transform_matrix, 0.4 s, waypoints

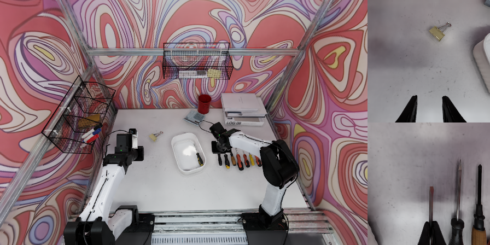R 360 -142 49, 28 -3 -96, -1 -100 2, 4. L 296 296 164, 63 -1 -78, -1 -100 1, 31. Camera -129 68 898, 64 -1 -77, -1 -100 0
right matrix: 0.958 -0.015 0.285 0.360 -0.007 -1.000 -0.027 -0.142 0.285 0.024 -0.958 0.049; gripper: 0.004
left matrix: 0.777 -0.011 0.630 0.296 -0.004 -1.000 -0.012 0.296 0.630 0.007 -0.777 0.164; gripper: 0.031

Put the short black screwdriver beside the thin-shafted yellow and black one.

right matrix: 0.943 -0.011 0.333 0.369 -0.012 -1.000 0.003 -0.148 0.333 -0.007 -0.943 0.036; gripper: 0.000
left matrix: 0.776 -0.013 0.631 0.296 -0.004 -1.000 -0.014 0.296 0.631 0.008 -0.776 0.164; gripper: 0.030
